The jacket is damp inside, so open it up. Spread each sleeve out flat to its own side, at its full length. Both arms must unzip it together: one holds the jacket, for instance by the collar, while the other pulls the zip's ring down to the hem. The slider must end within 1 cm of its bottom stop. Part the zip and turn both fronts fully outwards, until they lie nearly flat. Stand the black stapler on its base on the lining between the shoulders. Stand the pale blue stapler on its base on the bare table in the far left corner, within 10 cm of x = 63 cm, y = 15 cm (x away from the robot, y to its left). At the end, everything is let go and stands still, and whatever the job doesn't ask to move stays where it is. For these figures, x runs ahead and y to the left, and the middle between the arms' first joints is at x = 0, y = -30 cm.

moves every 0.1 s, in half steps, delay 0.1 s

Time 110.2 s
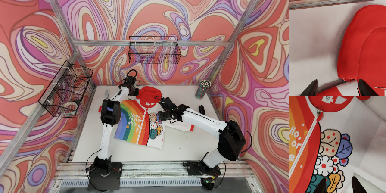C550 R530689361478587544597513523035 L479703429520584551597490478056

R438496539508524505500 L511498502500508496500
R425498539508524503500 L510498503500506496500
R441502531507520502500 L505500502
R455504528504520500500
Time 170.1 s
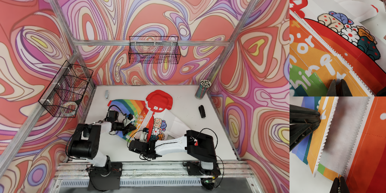C550 R486712323463574556586551490002 L484705347586550512528475407007

R521486494503496501500 L480500497483500489500
R529478493503498503500 L480502497484500491500
R537474490505498502500 L477504496485500493500
R546472487507498502500 L479506495485500495500
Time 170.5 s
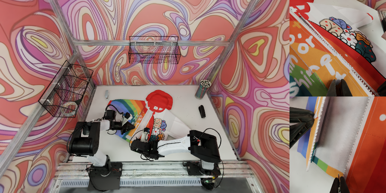C550 R487709323458571556583555491002 L481703348590542511526470408007

R554468484508498503500 L480508493487500499500
R561468481510500503500 L479512491485500501500
R561468481512500504500 L479518491484500502500
R558470484514502508500 L479518489482500498500
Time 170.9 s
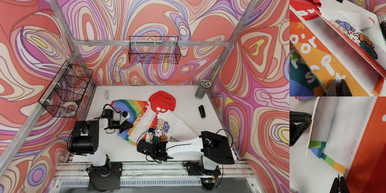C550 R494703319453568556579561493002 L478701350591540513526470408007

R555468492516504515500 L480514486480500497500
R540472504515506511500 L487510482479500495500
R543482507514508510500 L487506483479500495500
R543494507515508505500 L487506483478500493500
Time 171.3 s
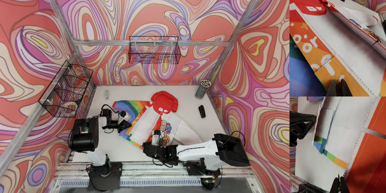C550 R499698315445562556574568497002 L475702351591540513527471408007

R547496506515510505500 L487506483476500492500
R535488513515510505500 L493508477475502490500
R524478519517512511500 L496508472472502489500
R519474523516514515500 L494508472472502489500
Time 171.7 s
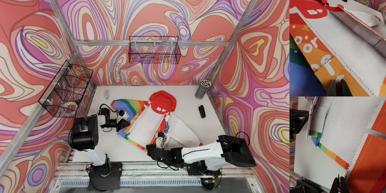C550 R505700312443560556572569500002 L472702354590541515527474407007

R522478524518514514500 L492506473472502489500
R522478524518514514500 L493504475472502487500
R522478524519514516500 L494504472472502487500
R524476523517514517500 L493504471469502486500
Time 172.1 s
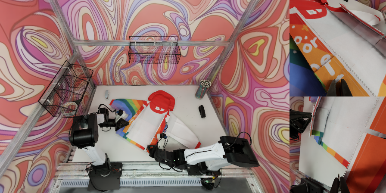C550 R507700311439555557568574502002 L469703355590540515527474407007

R518476525516514513500 L499504468470500488500
R512474527514516510500 L504502466470500488500
R509476529514516508500 L508502465472502487500
R512480527512516504500 L508502465472502487500
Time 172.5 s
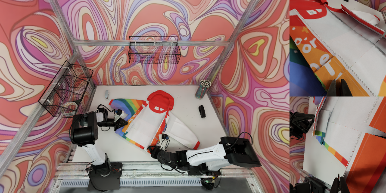C550 R508699311436551558564577503002 L468703356590540515527474407007

R513484529512516504500 L509502467472500487500
R515486529511516502500 L509502467472500489500
R514488527511514500500 L508500469475500490500
R515490522508512499500 L506500472476500492500
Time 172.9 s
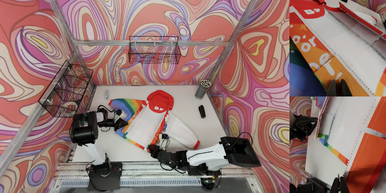C550 R508698311436548560562578504002 L468703355591538514526470408007

R510494515506510500500 L506500476481500494500
R509496512504506499500 L505500479484500497500
R505502507 L503500486489500498500
R503504503 L502502489493500498500
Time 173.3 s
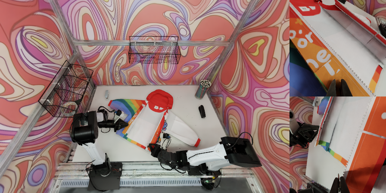C550 R509697313438546564562578504002 L469703352592537511525464410007

R503504501 L502502493
R502504499 L500502496
R502504499 L500502496
R502504499 L501502497
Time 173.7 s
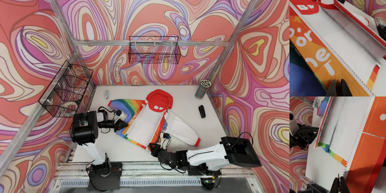C550 R509696314439546565562578504002 L469703352593536511525461411007

R501504497
R501504497
hold
hold
hold
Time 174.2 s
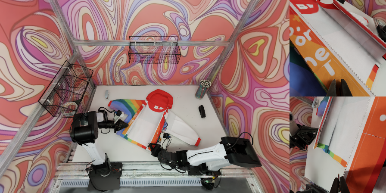C550 R509697314439546565563578504002 L469703351593536510525461411007

hold
hold
R497500497500500500524 L499500503501500502514
R497500497501500502524 L499502503501500502513
R497500497499498503515 L499500503501500502509
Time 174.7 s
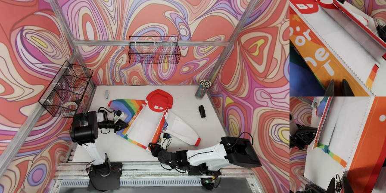C550 R510697314440546565563577504017 L469703351593536510525461411015

hold
R496498500
R495496498
R508488486499494503500 L488496507503498507500
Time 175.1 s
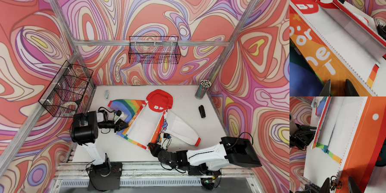C550 R510697314440546565563577504025 L469703351593536510525461411020

R521482475501490502500 L476490511505496513500
R537478469496490495500 L466488517511488528500
R547484465492492484500 L459482522515484539500
R556498468484498468500 L460484524518480547500
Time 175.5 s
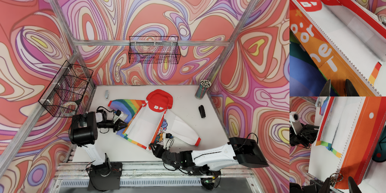C550 R513693311436545563561579505025 L466702352590542514530465411020

R566508471477502455500 L459494522516476547500
R571508473473506450500 L457504521512474549500
R580510474471508447500 L455504523513472551500
R588516478470510443500 L454500526511472551500
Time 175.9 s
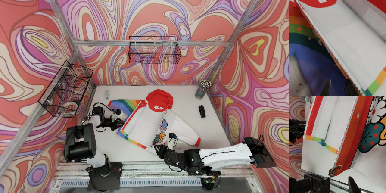C550 R520690308443559558571570499025 L461699354576559527545482413020

R591516485469510441500 L455498528508472550500
R596516506477506451500 L456498525497472544500
R604516525485504461500 L457498523488472537500
R599516531491500469500 L460492524484474532500
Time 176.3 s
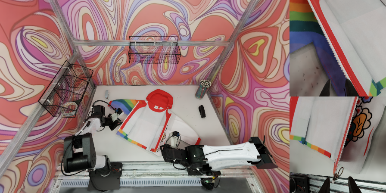C550 R530690307460576552584552488025 L456699356558574536557495418020

R591514536493494475506 L462484523483476528500
R584520541495490474506 L465486520482476526500
R582522546495488474500 L466494513478476526500
R554518524496486478500 L475500507482482520500
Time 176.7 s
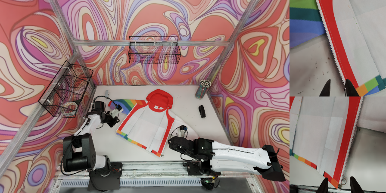C550 R543690316468580551588545483030 L451696359544583535566497425020

R549516522495482481500 L475496507482480520500
R551516528496482482500 L476494509482480520500
R568516545496486482500 L473488514479478523500
R546510525495486487500 L479490512486482518500
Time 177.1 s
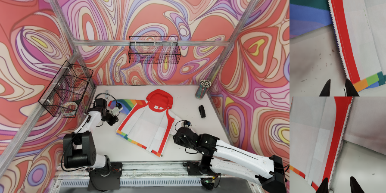C550 R553691324474583550591539483030 L448696360534589530573495432020

R538508522495480487506 L480492510484480521500
R538510528495480487506 L481492507482480522500
R557508545495484487500 L482486513479478525500
R535504530496484491500 L483488511486482518500
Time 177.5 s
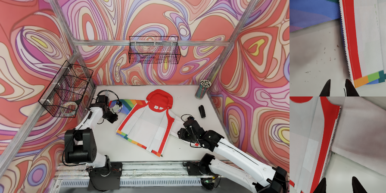C550 R562692331478584549593533484035 L447695361524594524578496438020

R529500532497480493500 L486486509495488510500
R529494543500480494500 L491482510504494500500
R548490559502486495500 L494474519513498495500
R527484548505486496500 L498474522514500497500
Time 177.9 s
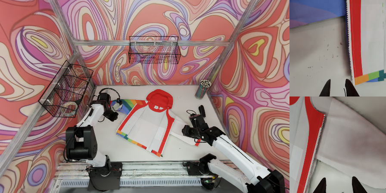C550 R571696336483588544595527484035 L446694362519596521581496442020

R524480551507482497506 L506464528522502492500
R528480556507482497506 L515454535529506487500
R548480570507486495500 L521446539536508482500
R531482553505488496500 L516458532530508484500
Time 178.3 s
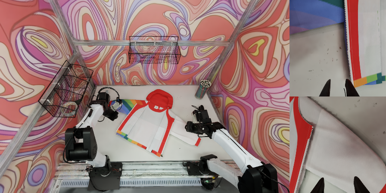C550 R579697343485589542597522486041 L447691364524594526581496441020

R529482553507486495500 L520462529530510484500
R535482559507486495500 L524462529530510482500
R550486571504488494500 L530456534535512480500
R536484555505490496500 L520460531530510484500
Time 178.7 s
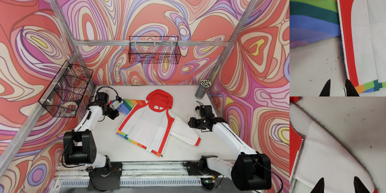C550 R587697350488590541598518489041 L451688366533588535578495438020

R534484556507488495506 L523458532532510484500
R539484558507488495506 L523454534534510483500
R552488570504490494500 L528450534537512480500
R538488556505492496500 L520454531533508485500
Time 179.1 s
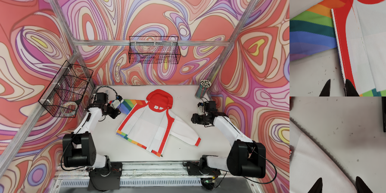C550 R595697358490591541599514491046 L454684369541581542575495434020

R536488555505490496500 L512462525526506490500
R541488557504490494500 L505470519519502495500
R554490569504492494500 L501476515514502497500
R541492553503494497500 L499480513512500498500
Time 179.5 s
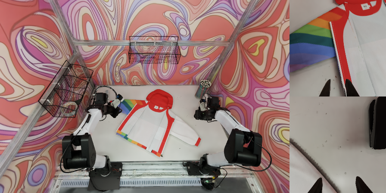C550 R602697366493591541599510493046 L456682371547575546573497432020

R541492551502492495507 L498480511513500499500
R545492556502492495507 L497482510511500500500
R552494564502492493500 L498488507506500500500
R544498548500494496500 L500496504
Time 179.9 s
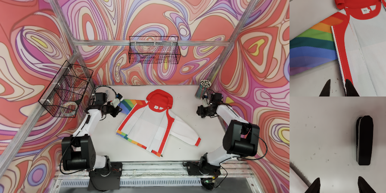C550 R610697374496591542600506496052 L456680372547573550573499432020

R534498539500494496500
R528496534500494496500
R529496536
R528498530
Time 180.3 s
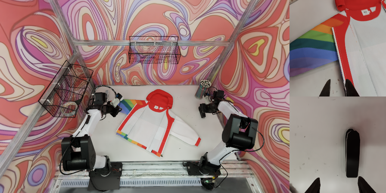C550 R616698380498591542600503498052 L456679372547572550573500432020

R524500523497498499500
R518500519
R515500518497498499500
R515500516
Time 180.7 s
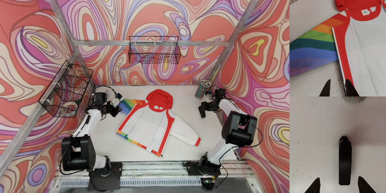C550 R620698384499590543600502499052 L456679372547572550573500432020

R516502513
R516502513496500500500
R510502509
R507502506
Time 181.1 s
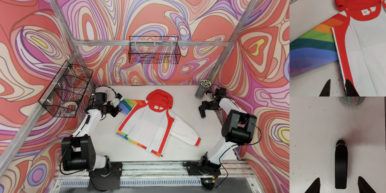C550 R622698386500590543600501500052 L456679372547572550573500432020

R503502503
hold
hold
hold
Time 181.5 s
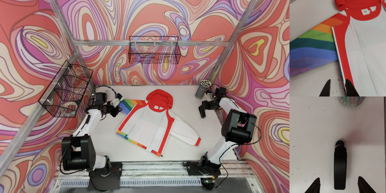C550 R622698387500591543600500500052 L456680372547573550573499432020

hold
hold
hold
hold
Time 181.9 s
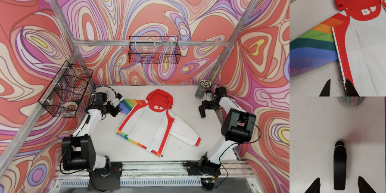C550 R623698387499591541600501500052 L456679372547572550573499432020

hold
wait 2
R502528506
R504552511
R504562511
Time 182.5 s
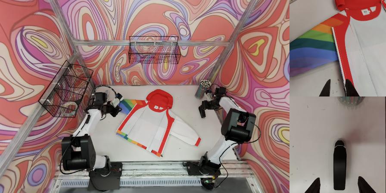C550 R623699387499591541600501500052 L456679372547573550573499432020

R501566504
R501558502
R501546504
R501534504
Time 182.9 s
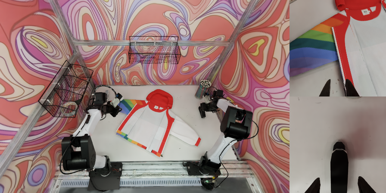C550 R623707388499592540600501500052 L456679372547573550573499432020

R500530500
R499528498
R496532495
R495534493
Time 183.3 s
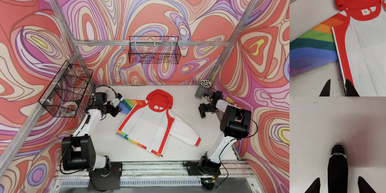C550 R624711389500591541600501499052 L456679372547573550573499432020

R495534493
R496532495
R496528495
R495522493
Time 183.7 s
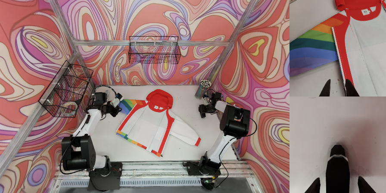C550 R624714389500591541600501499052 L456679372547573550573499432020

R495516493
R495514491500500500491
R495514491500500500491
R494514489498500501482
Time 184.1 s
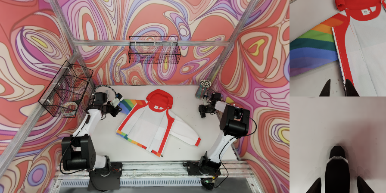C550 R624715389500591542600500499047 L456679372547573550573499432020

R495510493498498501482
R497502499500498500482
R498502501500500500482
R497502499500500500483
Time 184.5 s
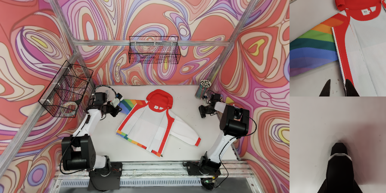C550 R623716388500591541600501499026 L456679372547573550573499432020

R499502498500500500491
R501502497500500500491
R499502498500500500491
hold
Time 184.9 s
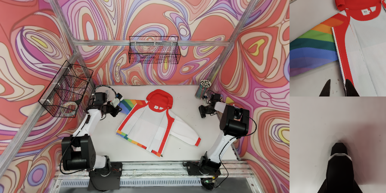C550 R623716388500591541600501499026 L456679372547573550573499432020

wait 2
R499456498
R499410498
R490378497
R482348504504496499490
R454366509509488496490
R425404505508478499490
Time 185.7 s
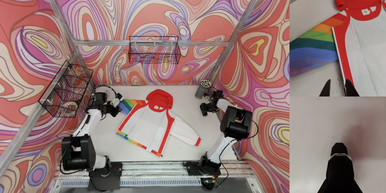C550 R623705388499592539600501500026 L456679372547573550573499432020

R413444496502474499490
R410466493500472500490
R412468495503472501490
R408466494504472500490
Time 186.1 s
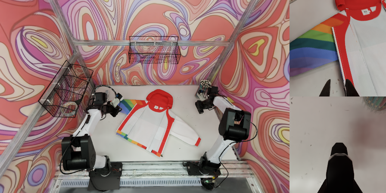C550 R610700388494592538599501512026 L456679372547573550573499432020

R434462499507478502490
R432460500509478501490
R425462500509476501490
R412462499507472502490
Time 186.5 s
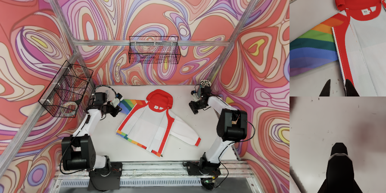C550 R598701387490593536597501524026 L456679372547573550573499432020

R429460503510478503490
R430460503510478503490
R426460502508478503490
R413462503508472503490
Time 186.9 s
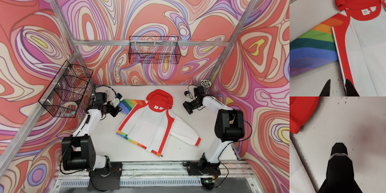C550 R587701387486593535594501535026 L456679372547573550573499432020

R429462503508478503490
R427462506508476503490
R424462507508476503490
R410462511508472503490
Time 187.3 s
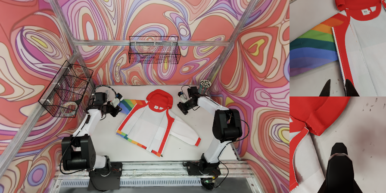C550 R576701386482593533589501546026 L456679372547573550573499432020

R426464513508478503490
R425470511506478504490
R424474509504476505490
R410474511506472504490
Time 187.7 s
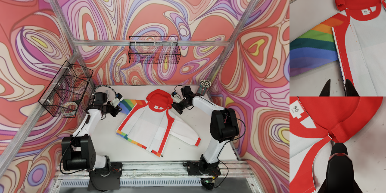C550 R565700386478592532583501556026 L456679372547573550573499432020

R424472509506478504490
R421472506505476507490
R420472509504476505490
R408472511504472505490
